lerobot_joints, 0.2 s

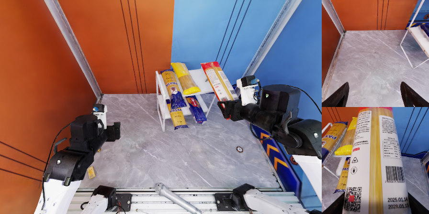R joints 20 63 89 -54 6 3, 296 -217 407, 87 19 -46, 22 -98 0, 77. L joints -9 46 62 -48 -7 -4, 259 283 308, 84 -1 -54, -1 -100 0, 76. Camera -54 57 792, 65 0 -76, 0 -100 -1
{"right_j1.pos": 20.3, "right_j2.pos": 63.2, "right_j3.pos": 89.0, "right_j4.pos": -54.1, "right_j5.pos": 6.0, "right_j6.pos": 3.4, "right_grip.pos": 80, "left_j1.pos": -9.3, "left_j2.pos": 46.0, "left_j3.pos": 62.2, "left_j4.pos": -48.3, "left_j5.pos": -6.6, "left_j6.pos": -4.3, "left_grip.pos": 79}

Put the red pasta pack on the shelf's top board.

{"right_j1.pos": 20.3, "right_j2.pos": 63.2, "right_j3.pos": 88.8, "right_j4.pos": -51.1, "right_j5.pos": 5.5, "right_j6.pos": 3.3, "right_grip.pos": 38, "left_j1.pos": -9.3, "left_j2.pos": 46.0, "left_j3.pos": 62.2, "left_j4.pos": -48.3, "left_j5.pos": -6.6, "left_j6.pos": -4.3, "left_grip.pos": 79}
